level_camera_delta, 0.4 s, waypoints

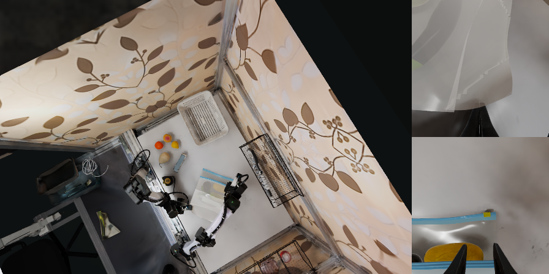R 187 1305 -183, 15 95 28, 92 -3 -39, 32. L -120 1386 -355, 69 65 -30, -16 -27 -95, 0. Camera 1404, 0 99 11, 100 0 0

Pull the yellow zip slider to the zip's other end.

R500495498501500501501 L498509503503500502500
